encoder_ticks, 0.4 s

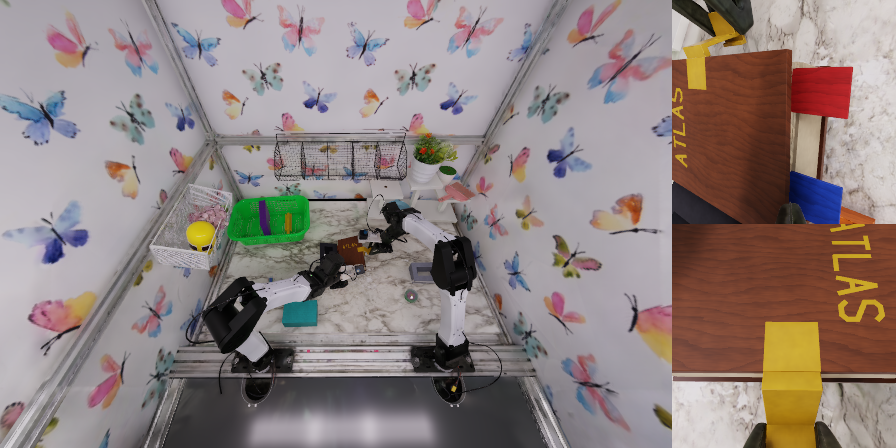R joints 18 122 100 -61 -29 -74, 390 -96 93, -4 50 -86, 100 6 -1, 22. L joints -46 90 45 3 -5 41, 294 23 96, 58 -47 -67, -81 -23 -54, 0. Camera -124 59 888, 64 0 -77, 0 -100 0
2251,3433,3183,1355,1721,1207,22,1530,3071,2557,2083,1990,2517,0

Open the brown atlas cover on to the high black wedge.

2272,3440,3281,1264,1709,1233,21,1577,2812,2516,1885,1947,2360,0
